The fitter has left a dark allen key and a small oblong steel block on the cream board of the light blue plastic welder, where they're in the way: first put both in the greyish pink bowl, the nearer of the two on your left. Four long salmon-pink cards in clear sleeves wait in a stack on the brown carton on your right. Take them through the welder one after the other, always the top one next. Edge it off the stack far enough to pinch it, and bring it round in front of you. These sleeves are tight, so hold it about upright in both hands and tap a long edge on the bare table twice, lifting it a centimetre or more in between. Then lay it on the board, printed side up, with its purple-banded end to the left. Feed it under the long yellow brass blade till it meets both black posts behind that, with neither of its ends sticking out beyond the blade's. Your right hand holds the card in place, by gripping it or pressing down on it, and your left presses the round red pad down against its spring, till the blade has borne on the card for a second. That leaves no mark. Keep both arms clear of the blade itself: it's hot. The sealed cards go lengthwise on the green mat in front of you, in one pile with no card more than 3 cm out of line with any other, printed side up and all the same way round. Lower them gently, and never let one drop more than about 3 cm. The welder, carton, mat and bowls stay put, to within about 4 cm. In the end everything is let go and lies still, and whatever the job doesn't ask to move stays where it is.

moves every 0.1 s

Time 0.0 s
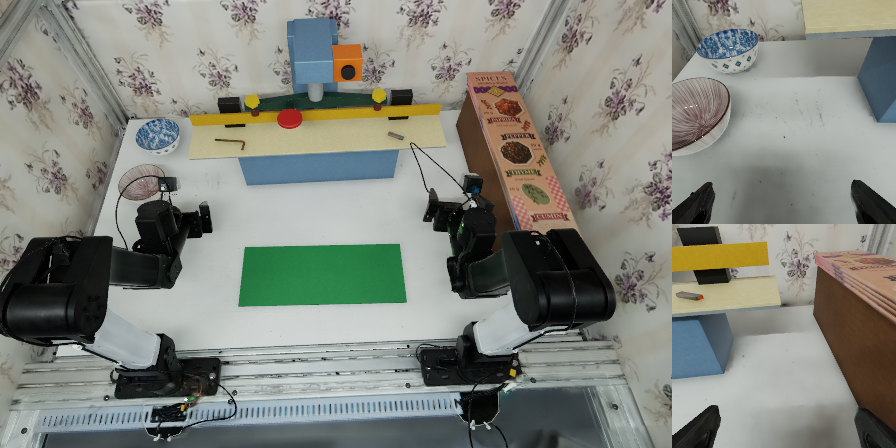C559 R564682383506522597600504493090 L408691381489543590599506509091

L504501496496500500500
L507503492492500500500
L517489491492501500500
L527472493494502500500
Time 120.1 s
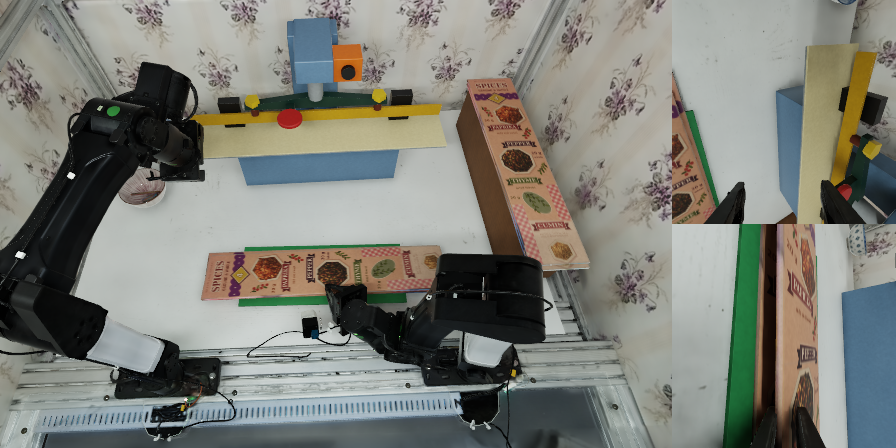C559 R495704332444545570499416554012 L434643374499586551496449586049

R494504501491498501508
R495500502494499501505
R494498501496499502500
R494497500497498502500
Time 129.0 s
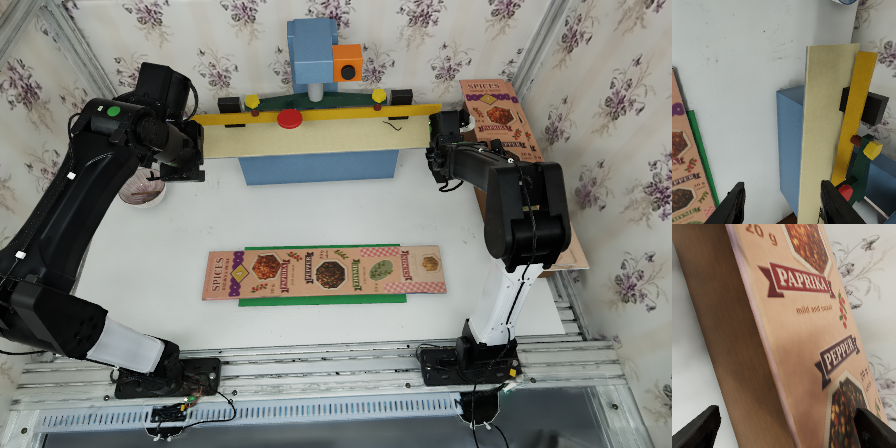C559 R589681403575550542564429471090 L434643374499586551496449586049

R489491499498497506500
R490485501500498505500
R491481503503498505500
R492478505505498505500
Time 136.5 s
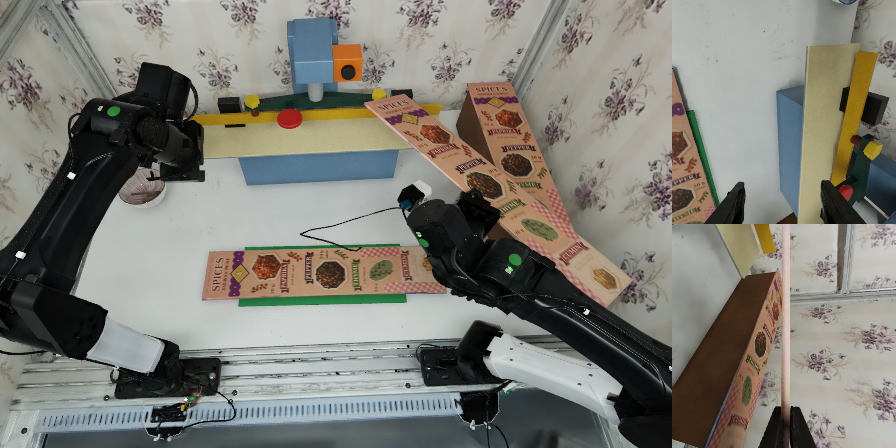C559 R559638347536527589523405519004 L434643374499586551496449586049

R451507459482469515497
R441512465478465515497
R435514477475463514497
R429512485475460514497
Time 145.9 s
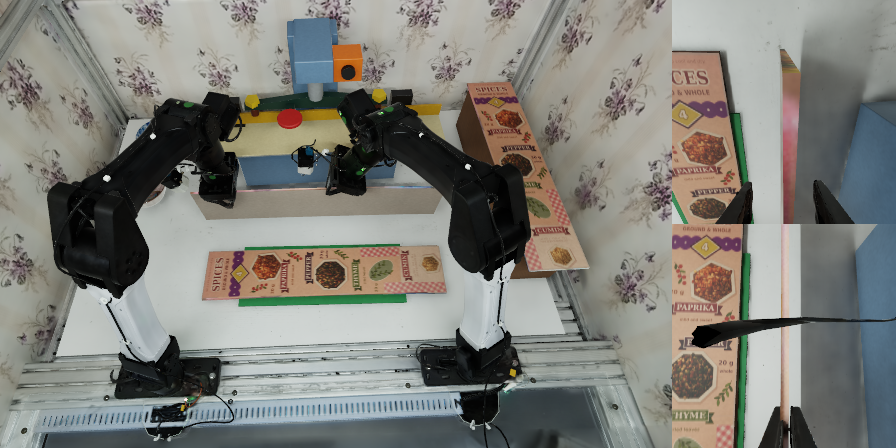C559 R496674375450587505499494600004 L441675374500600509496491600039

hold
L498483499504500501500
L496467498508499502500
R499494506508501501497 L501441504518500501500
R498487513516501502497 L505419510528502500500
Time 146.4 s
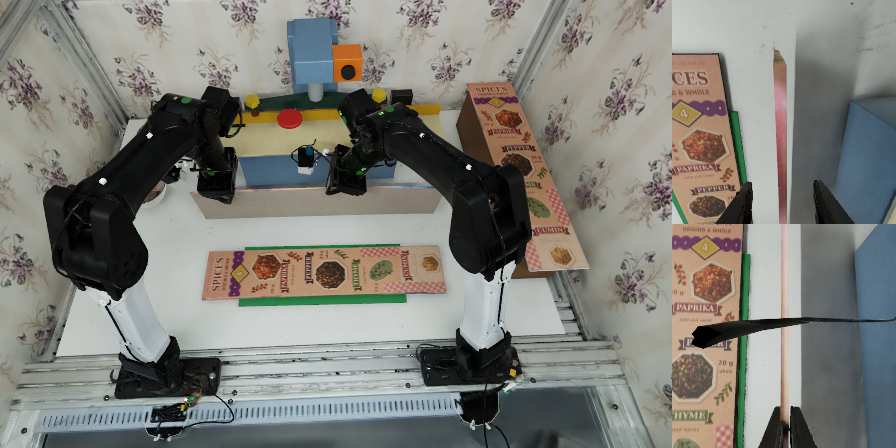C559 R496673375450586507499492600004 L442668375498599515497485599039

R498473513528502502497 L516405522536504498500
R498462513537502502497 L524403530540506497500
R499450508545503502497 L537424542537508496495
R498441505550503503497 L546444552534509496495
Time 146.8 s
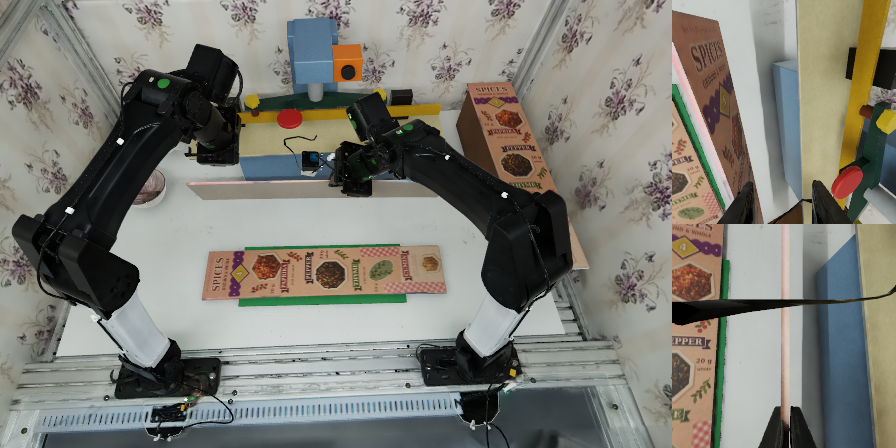C559 R497663373447578533500461592004 L451643383503587549504451587036

R499444504552504504497 L552471559526510496485
R500449505552506504497 L556493566520511497488
R501461504551507505497 L551509562514509498482
R500466504551508506497 L545512554512508499488
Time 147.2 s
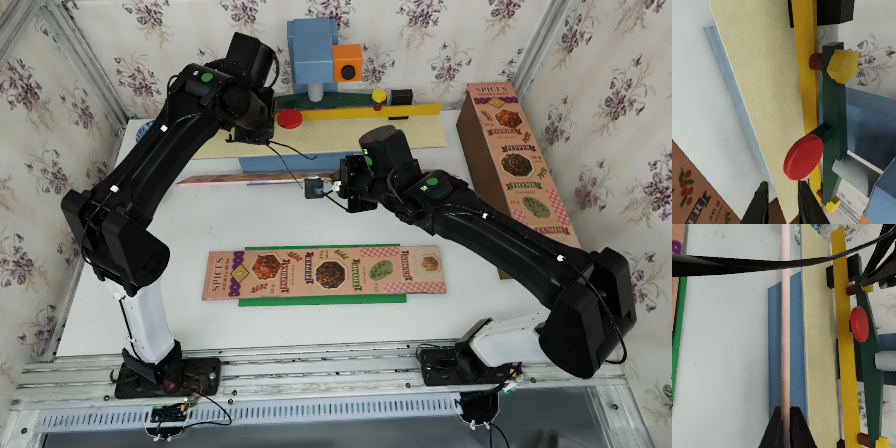C559 R498653368443554562500425566004 L467645400510580559511440579015

R501473503548508507497 L533502540511506498483
R501473502546508508497 L524492531510505497489
R501474503542508509497 L513485521509503497500
R502475502539507510497 L508484514508502497500
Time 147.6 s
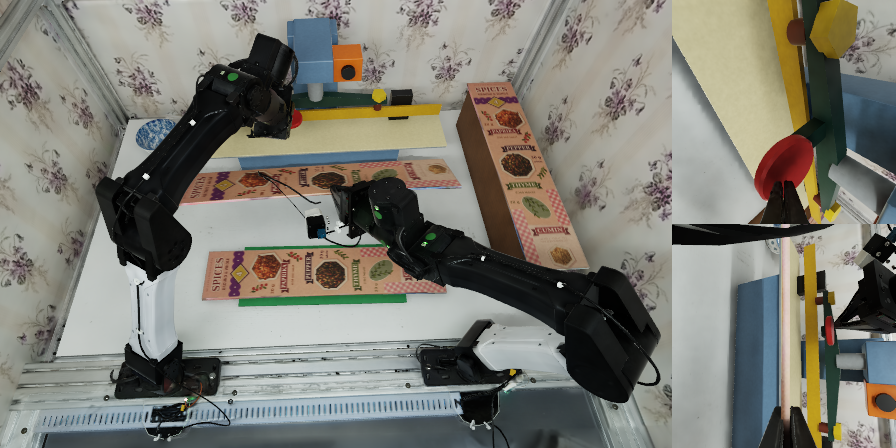C559 R498656365442529576501407536004 L473648407512578561514437577000

R502473505536507511497 L505488509507502498500
R502474506534506511497 L504489508506501498500
R501481511530505509497 L504490508506501498500
R501488514527504507497 L504490508505501498500
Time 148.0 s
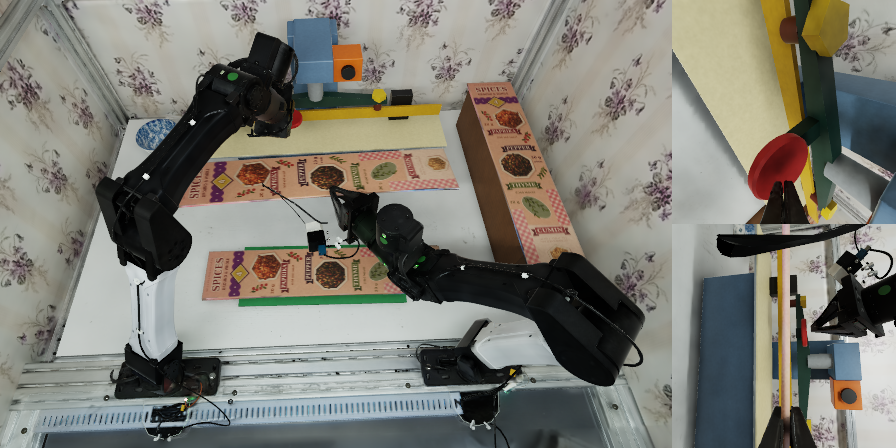C559 R498656366442509581503401513004 L474648407513577562514436576000

R501495523520503505497 L503491506505501499500
R501499531515502504497 L502493504504501499500
R502497538510502504497 L501495503
R498494541507502505497 L500497501
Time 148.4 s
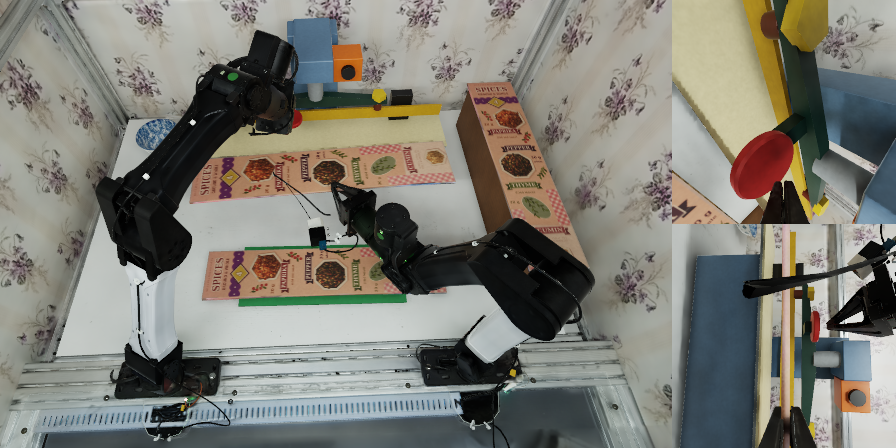C559 R499663376444503583500400504004 L475646409515574566514433573000

R496487541507501506497 L499498499
R496489539507501507497 L499499498
R498499533506502506497 L498499498
R499507528506502505497 L498499498
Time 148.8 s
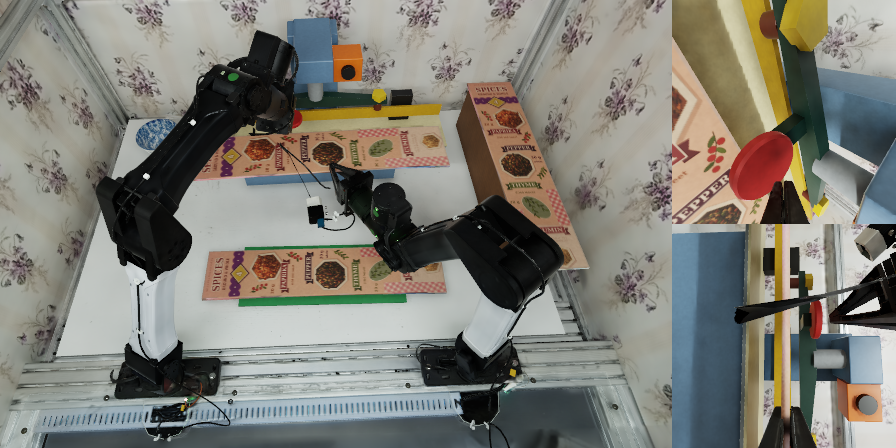C559 R498664388444500583502400502004 L475646410514574566514433573000

R499518519504502504497 L499498498
R500524515503502503497 L499497498
R499524516501502502497 L499497499
R499522521500501501497 L499497499
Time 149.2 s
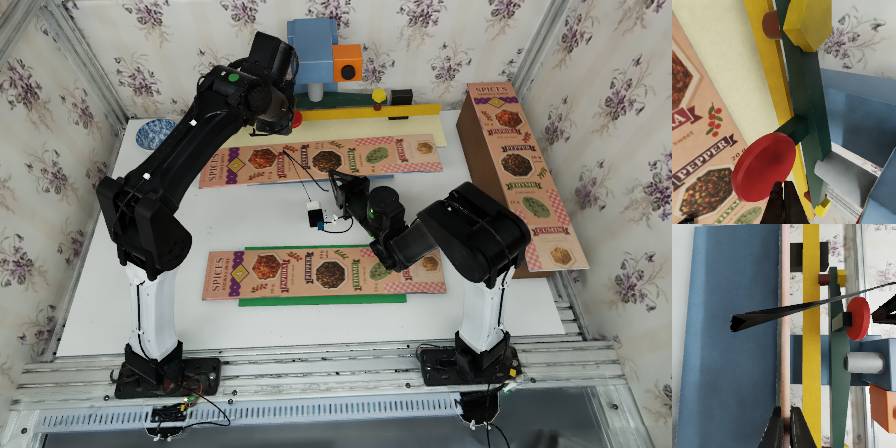C559 R497674392444503583500400504004 L475647409514574565514433573000

R500512527501502501497 L499496499
R501514528499502500497 L499496499
R501513527 L499497499
R501511526 L499497499
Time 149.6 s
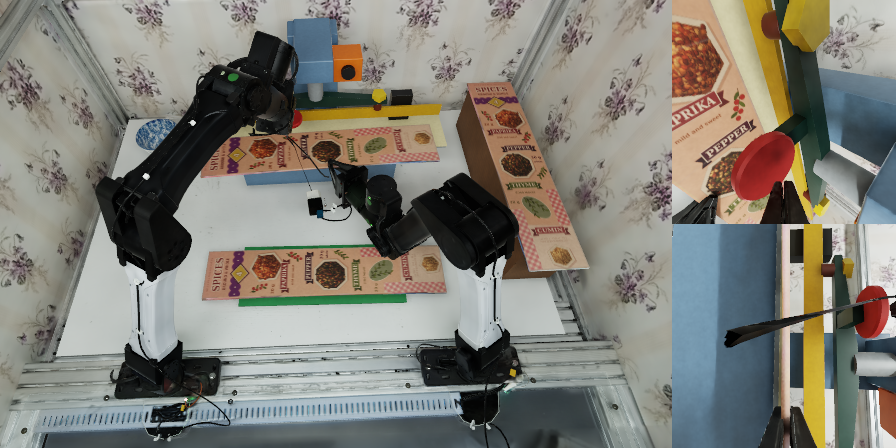C559 R497674401444502583501400503004 L475646409514574566514433573000

R501511523498503500497 L499498499
R501511521499503501497
R501511516499503501497
R502510514500503501497
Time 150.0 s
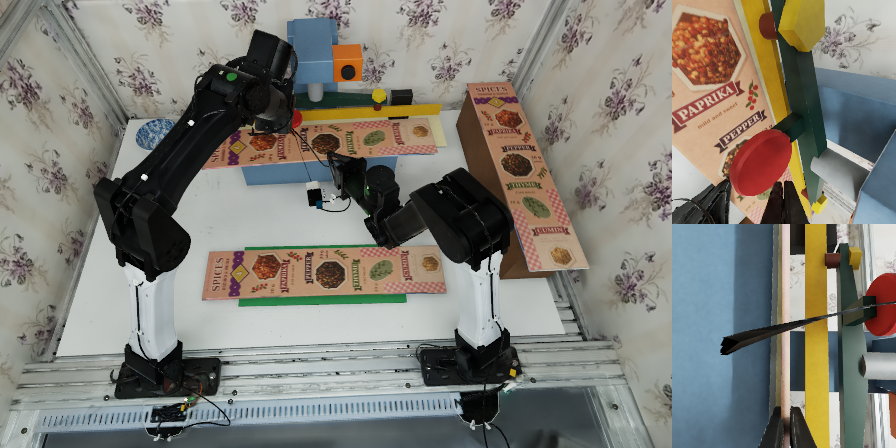C559 R496674406444502583501400503004 L474645409515574566514432572000

R503509509499503501497
R503509509499503501497
R503509508499503501497
R503509508499503501497
R503510508499503501497
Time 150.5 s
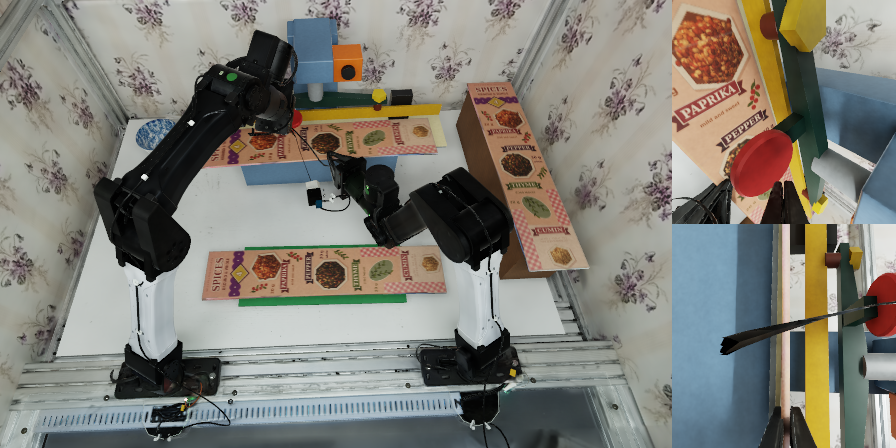C559 R496674406444502583501400503004 L474645409515574566514433573000

R503510508499503501497
R504509507499503501497
R504508505
R504509505498503501497
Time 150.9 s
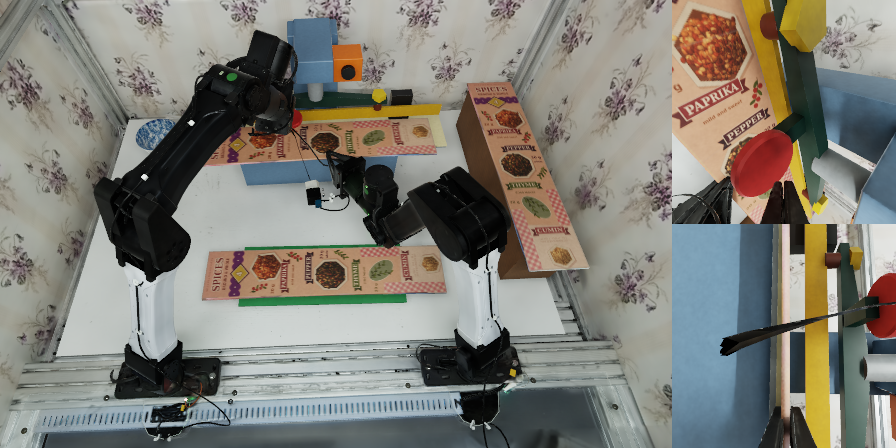C559 R496675406444501583501400502004 L474646409515574566514433573000

R504508505
R504508505
R504508505
R504508505
R504508505
R504509505
R504508505
R504508504
R504509505 L502508504502500499500
R504509505 L505516507504500498500
R504508505 L504522507503500498500
R504508505 L504518507504500497500
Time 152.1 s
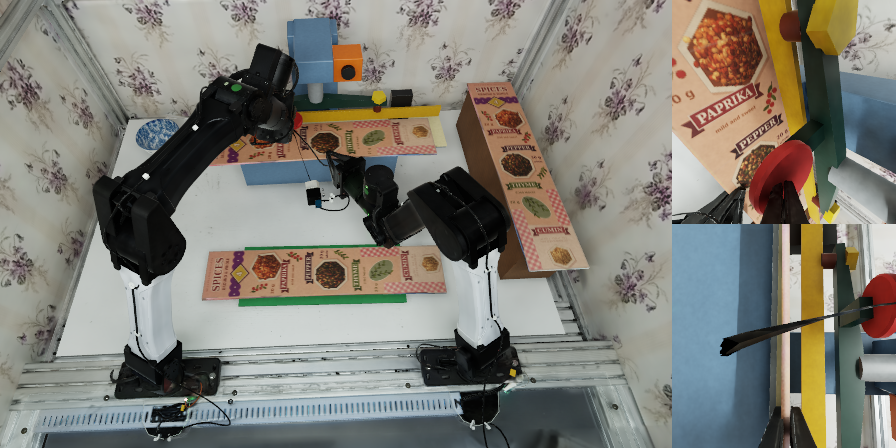C559 R496675406444501583501400502004 L474651408514574565514433573000

R504508505 L504517507504500498500
R504508505 L505523507
R504508505 L505531508
R504508505 L505539508
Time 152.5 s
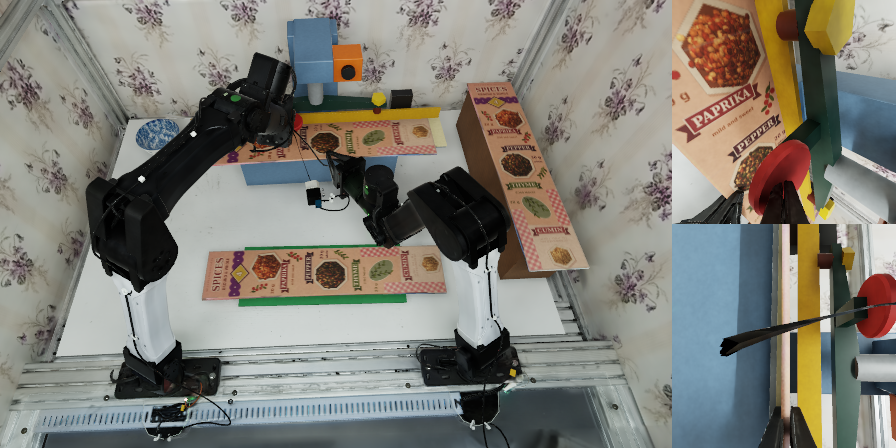C559 R496675406444501583501400502004 L474654409516571568513430570000

R504508505 L504543506
R504508505 L503545505497500501500
R504508504 L503540504495500502500
R504508504498502501497 L502542502493500503500
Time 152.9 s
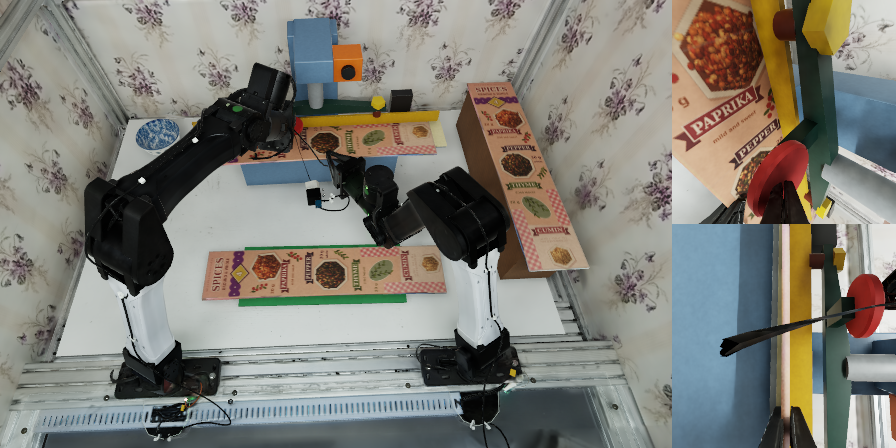C559 R496675406444501583501400502004 L474656409516569571512427568000

R504508504498502501497 L502543502492500503500
R504508504498502501497 L502544501492500503500
R504508505498502501497 L502544501491501503500
R504508504498502501497 L503544501491501504500
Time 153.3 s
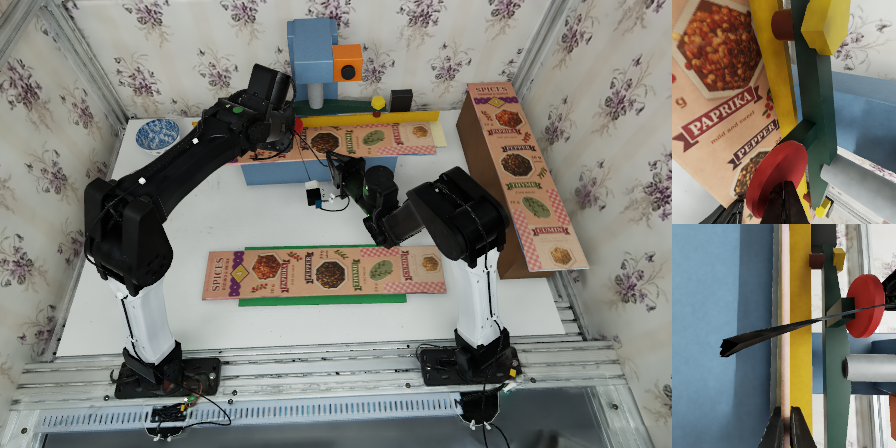C559 R496675406444501583501400501004 L474656409516568571512427567000

R504508504497502501497 L503544500491501504500
R504507504497502501497 L503544500491501504500
R504508504497502501497 L502544501491501504500
R504508505497502501497 L502544501491501504500
R504508504497502501497 L502529500491501504500
R504507504497502501497 L503515500491501504500
R504507504497502501497 L503515500491501504500
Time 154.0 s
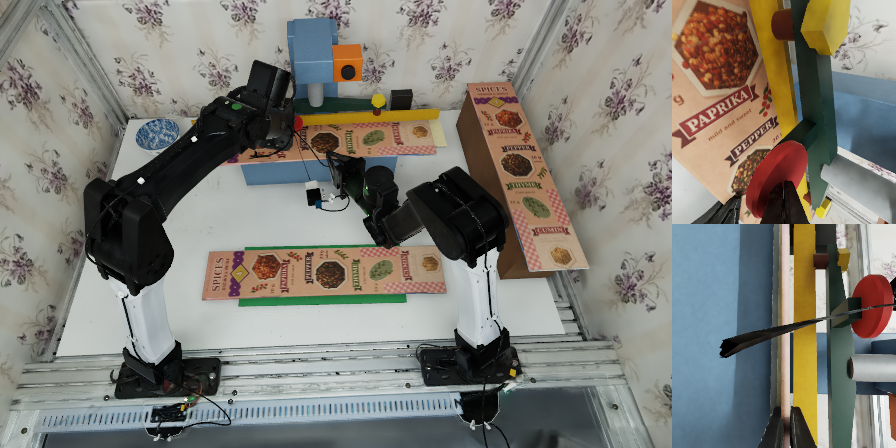C559 R496675406444500583501400501004 L474653409516568571512427567000

R504507504497502501497 L502522500491501504500
R504507504497502501497 L502532500491501504500
R504508504497502501497 L502536500490501504500
R504507504497502501497 L502536499490501504500
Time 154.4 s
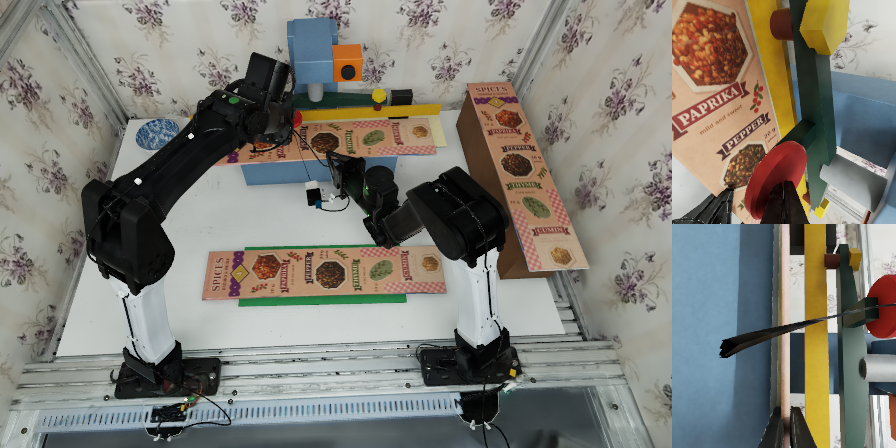C559 R496675406444500583501400501004 L474651409516568571512427567000

R504507504497502501497 L502536500490501504500
R504507504497502501497 L502533499491501503500
R504507504497503501497 L502525499494501502500
R504507504497502500497 L502515499496501501500
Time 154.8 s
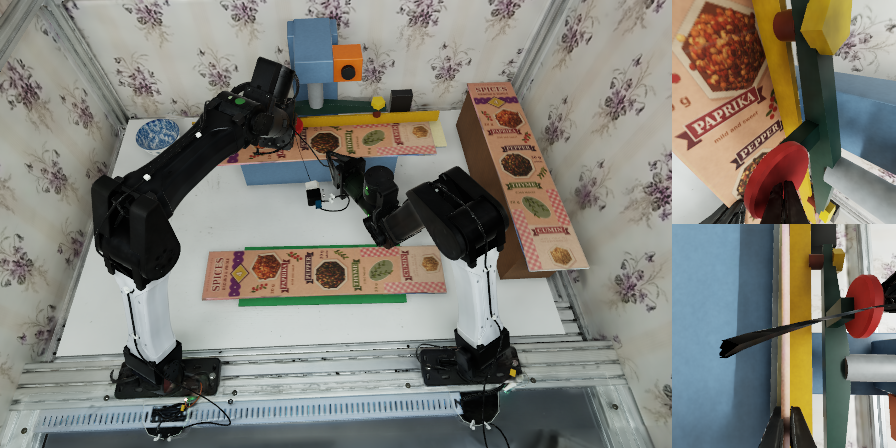C559 R496675406444500583501400501004 L474656409514572568514431571000

R504507504497502501497 L502513499497501501500
R504507504497503501497 L501513499497500501500
R504508504497503500497 L501514499497500501500
R504507504497503500497 L501514499497500501500
R504507504497503501497 L501514500497500501500
R504507505497503501497 L501514500497500500500
R504507504497503501497 L501514500497500500500
R504507504497503501497 L501514499497501500500
R504507504497503501497 L501514499497500501500
R504507504497503501497 L501514499497500501500
R504507504497503501497 L497499493493500503500
R504507504497503501497 L493485486489500504500
R504507504497503501497 L482468478490498503500
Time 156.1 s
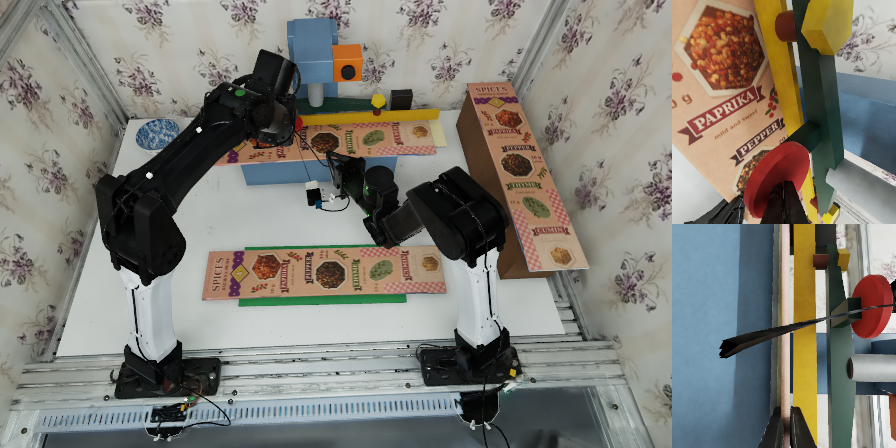C559 R496675406444500583501400501004 L474652409513574566515433573000

R504507504497503501497 L470457469492495500500
R504508504497503501497 L453469453491492499500
R504508504497503500497 L438471445494489498500
R505505500498503501497 L425473434494487499516
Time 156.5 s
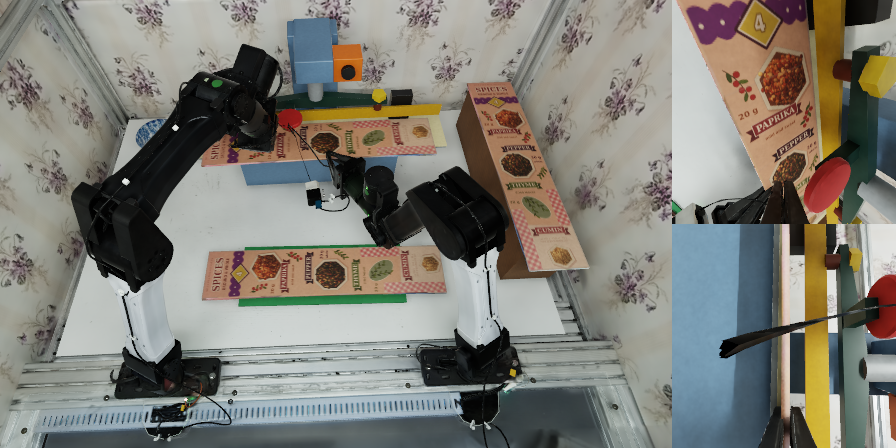C559 R496675406444500583501400501004 L461652396506584553512447584002

R506503495498504501497 L427469436498487497516
R508500481498505501497 L437468445501489496529
R509498467498505502497 L445474450501490497517
R511496446496505501497 L459478464503492497525
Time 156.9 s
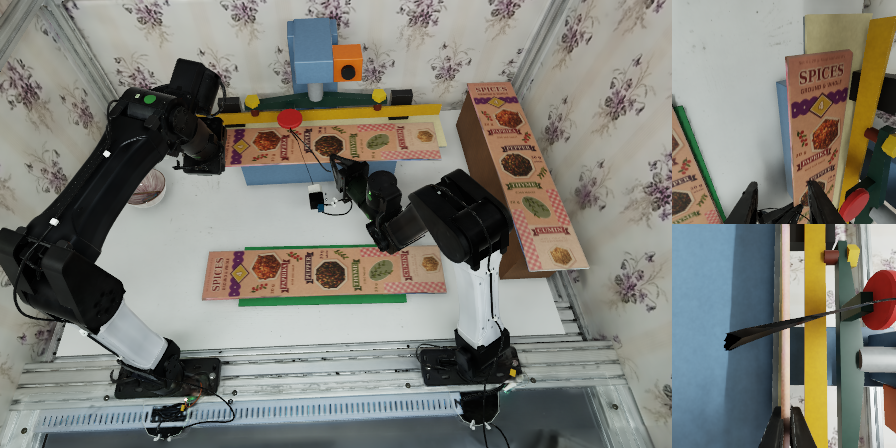C559 R498675404445500584501400501004 L442649380499588547502453588032

R508495433494504501497 L470480474505494497517
R506495423493503501497 L485479486507496497509
R507495422493503501497 L494479494508498497500
R509500423493504502497 L499477498509500497500
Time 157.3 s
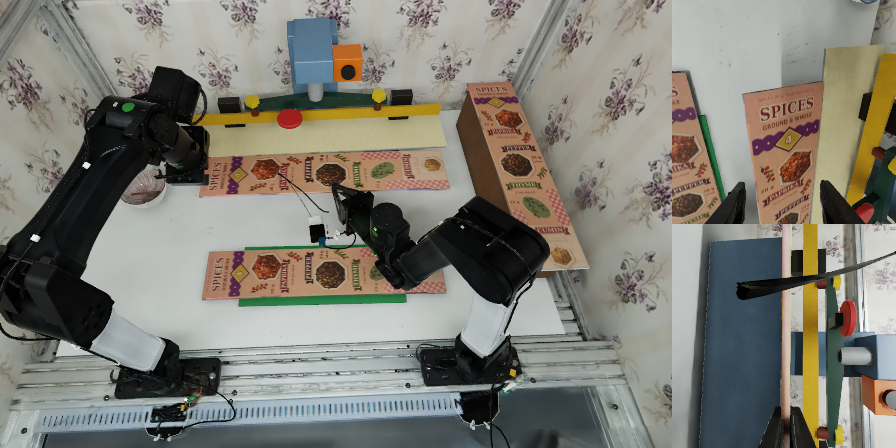C559 R499674378446507584500400509004 L434649374497590544498456590048

R511504425492506503498 L499478499509500497500
R511510429493507504498 L499478499509500497500
R511513433493508505498 L499478499509500497500
R511520440492508505498 L499479499509500498500
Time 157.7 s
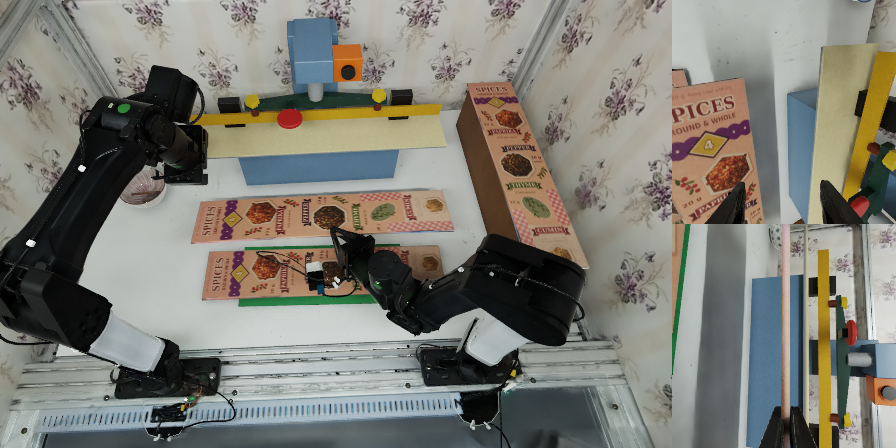C559 R498679353445515582500402518004 L434646373498588547497453588048

R512523444491508504498 L499484501507500498500
R510526451489505504498 L500492502504500499500
R508528456487503504498 L500499503
R508525475488503504498 L501502503
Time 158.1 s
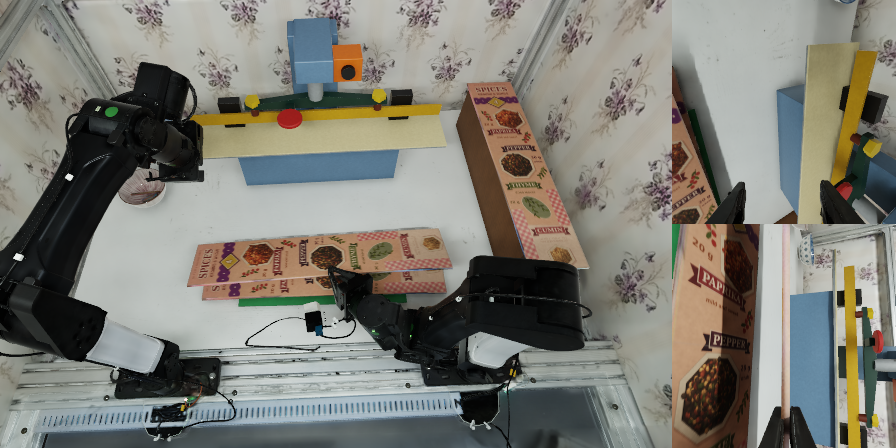C559 R497688335443525578499405530004 L434643373499586551496449586048

R507523488489502502498 L500502502
R508516497493503501498 L500502502
R507508498496502501497 L500503501
R505501498498501502497 L500503501
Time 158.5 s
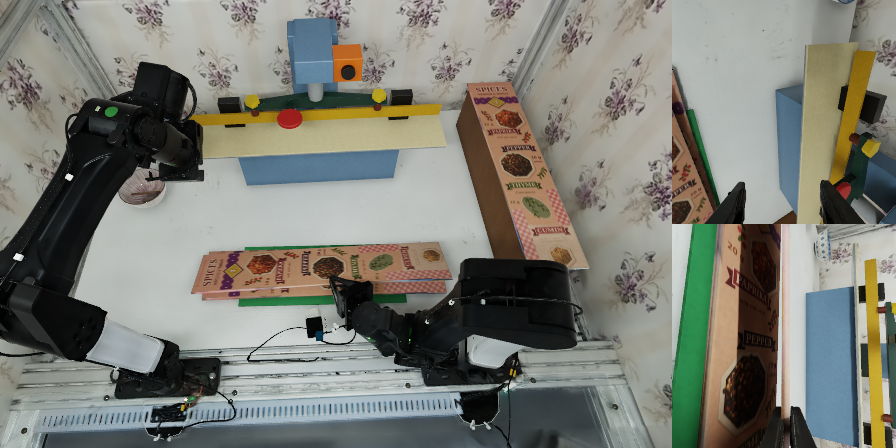C559 R498694334445532577499407537004 L434643373499586552496448586048

R504498498 L501503501
R503497498 L501503501
R502496497500500503498 L500502501
R502496497500499503497
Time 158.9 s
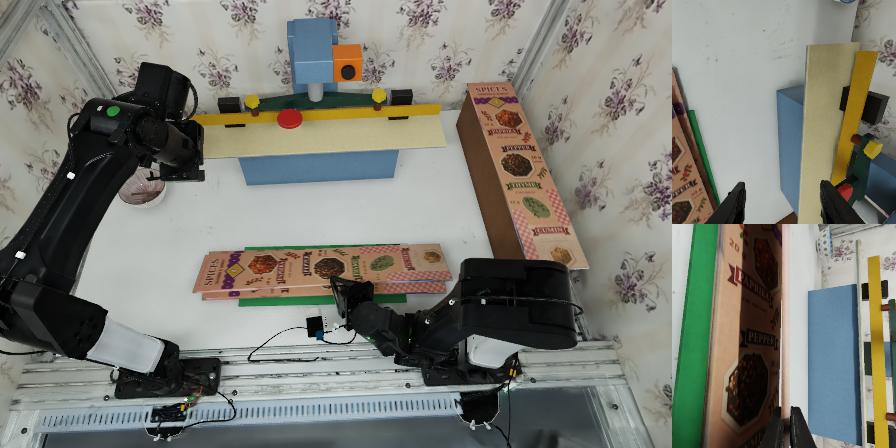C559 R498694334445532577499408538004 L434643374499586551496449586048

R502496498
R501496499
R499496499
R499497499
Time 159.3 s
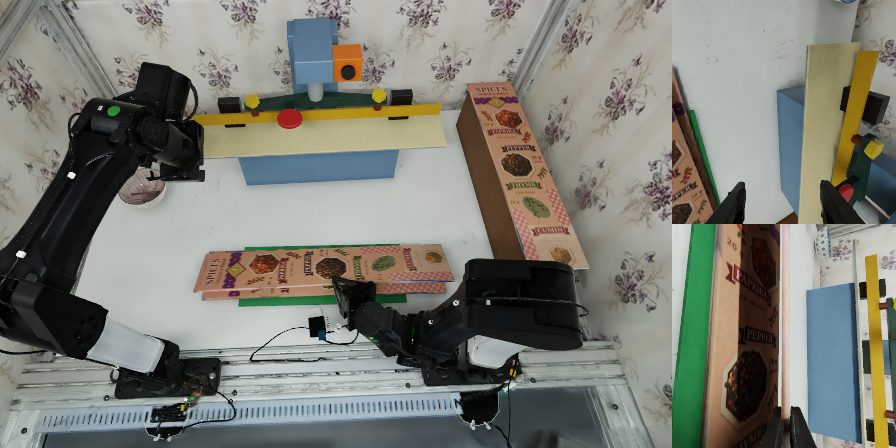C559 R499694334445532577500408538004 L434643374499586551497449586048

hold
hold
hold
hold
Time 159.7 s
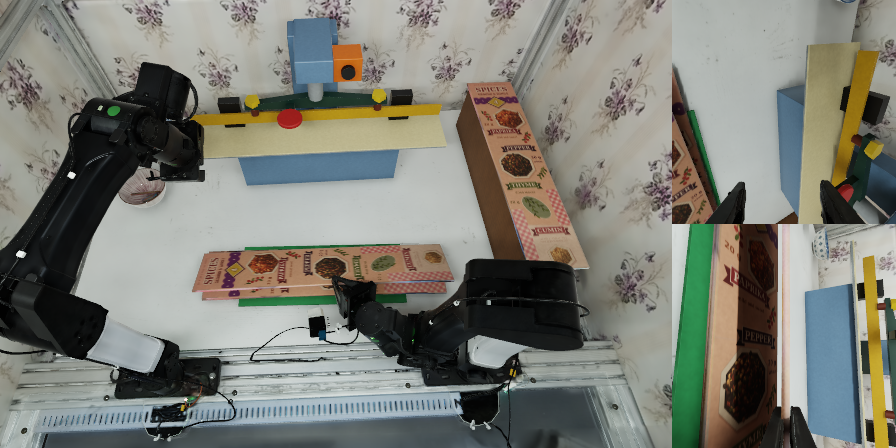C559 R499693333444531577501407538004 L434643374499586551497449586048

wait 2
R498501501501501501497
R497501501501501503497
R497507501
R498512500499501500497
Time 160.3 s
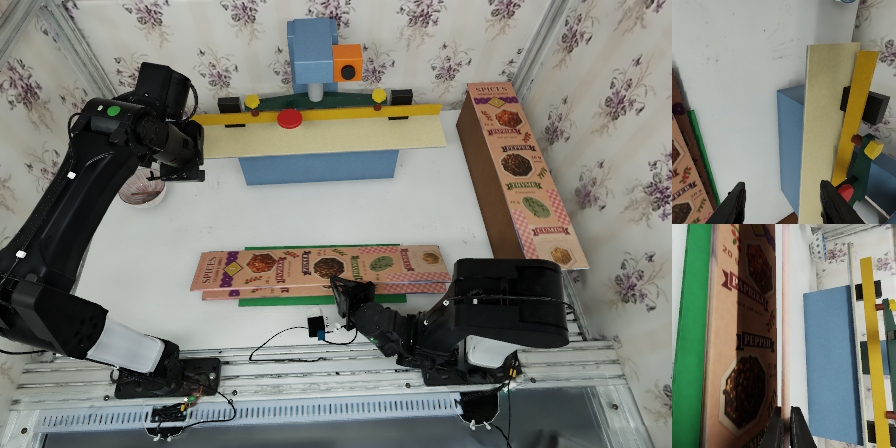C559 R498694334444530577503407538004 L434643374499586551497449586048

R501519498496501497508
R502522496493500496500
R502525494488500496514
R502529492483499495500
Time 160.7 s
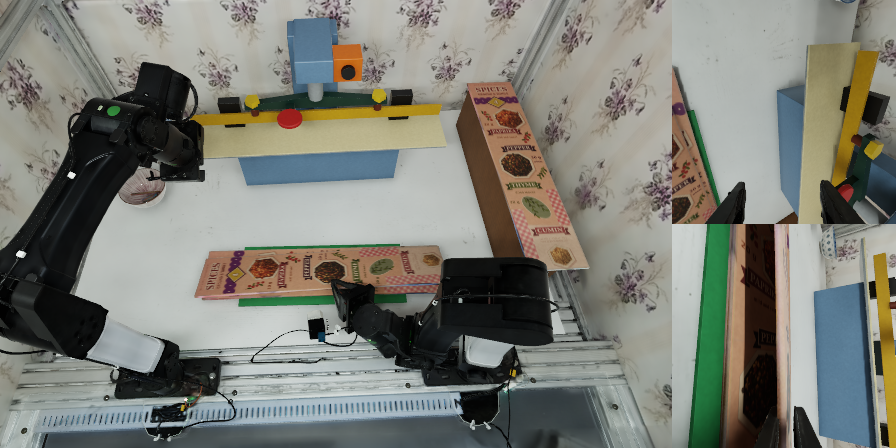C559 R498699332444535575501410543012 L434643374499586551497449586048

R501526495482499496500
R498519498483499497494
R498514502486500498500
R497512503488500498504
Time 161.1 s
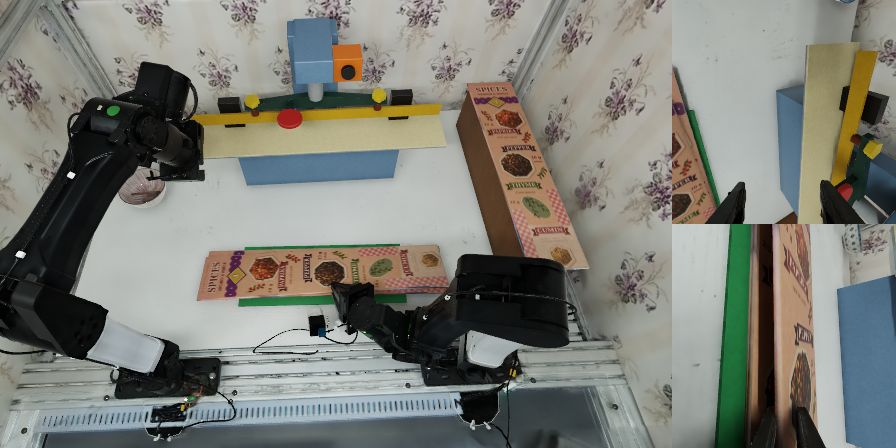C559 R498702332444545569501417555013 L434643374499586551497449586048

R499509504492500498508
R499506505495501498505
R499504503497500498500
R498503502
